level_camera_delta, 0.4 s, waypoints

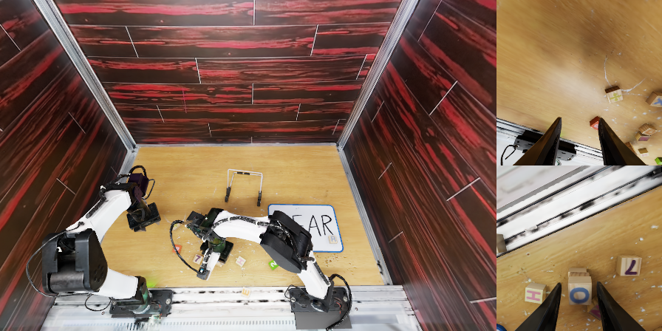R -114 863 231, -7 97 -25, -93 2 36, 48. L -377 820 345, -1 100 -1, 87 2 49, 47. Camera 908, 0 79 61, 100 0 0

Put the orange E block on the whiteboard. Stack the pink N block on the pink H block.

R500489500500500500499 L556504490500500500501
